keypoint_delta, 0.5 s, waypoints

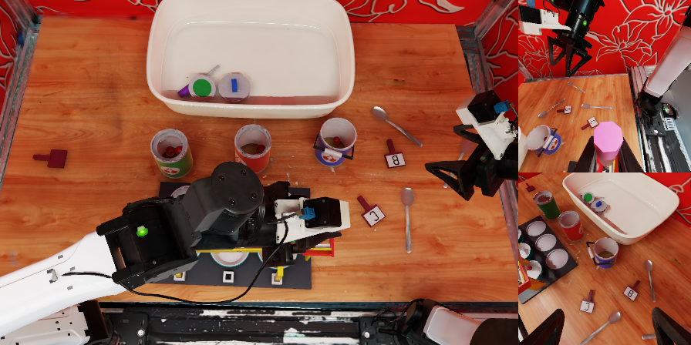R 323 597 287, -59 64 49, 65 2 76, 81. L 113 543 143, 92 37 10, 6 14 -99, 17. Camera 860, 3 93 37, 100 -3 0

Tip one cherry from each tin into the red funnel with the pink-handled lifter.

R500499501497499495503501502 L515521479498497524498502491
